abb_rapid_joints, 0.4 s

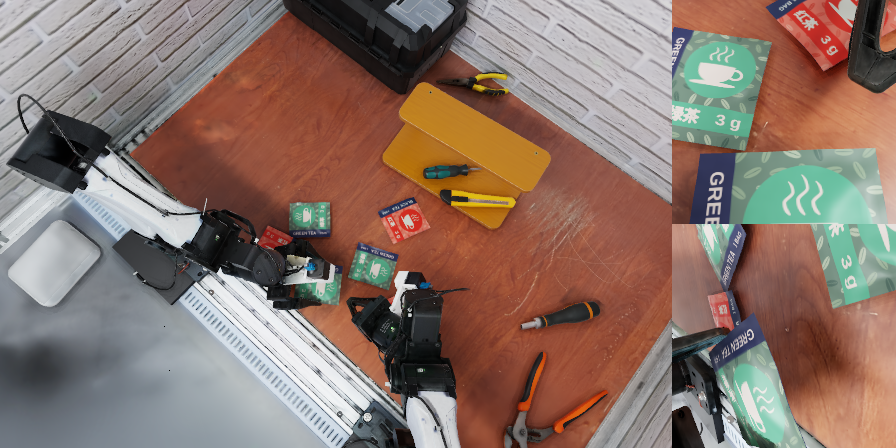R joints 40 63 22 -9 -36 55, 136 -64 80, 2 78 -63, -3 -62 -78, 0. L joints -73 70 20 9 -14 -12, 124 20 61, 43 -62 -66, -82 -57 0, 76. Camera 32 -116 957, 22 20 -96, 66 -75 0
T_ROB_R: MoveAbsJ [40.4,63.2,21.6,-8.8,-35.7,54.7], vmax, fine, tool0;
T_ROB_R: g_MoveTo 0.0;
T_ROB_L: MoveAbsJ [-73.3,70.0,19.5,8.6,-13.8,-11.6], vmax, fine, tool0;
T_ROB_L: g_MoveTo 76.4;

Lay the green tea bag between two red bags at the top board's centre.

T_ROB_R: MoveAbsJ [40.4,63.2,21.4,-8.8,-35.7,54.7], vmax, fine, tool0;
T_ROB_L: MoveAbsJ [-68.7,70.6,22.6,6.0,-12.5,-10.4], vmax, fine, tool0;
T_ROB_L: g_MoveTo 72.4;
